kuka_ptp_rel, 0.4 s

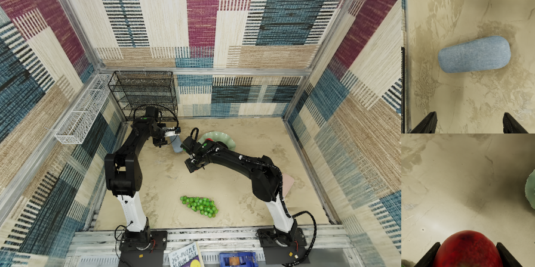R joints 52 125 108 -55 7 21, 322 80 88, 27 18 -94, 50 -86 -2, 56. L joints -4 111 98 -50 10 79, 470 245 142, 41 -20 -89, -91 -13 -39, 66. Camera -113 59 882, 63 -1 -77, -2 -100 0

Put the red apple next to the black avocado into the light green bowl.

R: PTP_REL {A1 -0.07, A2 0.00, A3 -0.14, A4 0.18, A5 -0.03, A6 -0.04}
R: GRIP(44.6)
L: GRIP(65.5)
